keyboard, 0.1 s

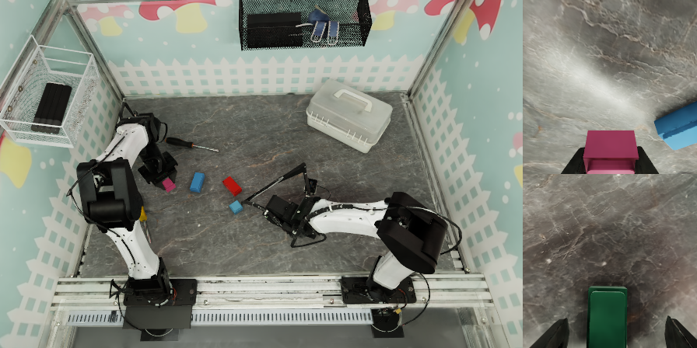R 117 909 382, 18 84 52, 96 -4 -28, 69. L -313 878 480, 9 99 -12, 76 1 65, 31. Camera 948, -2 86 50, 100 2 0

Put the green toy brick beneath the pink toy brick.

R> f3 s1 L> x31
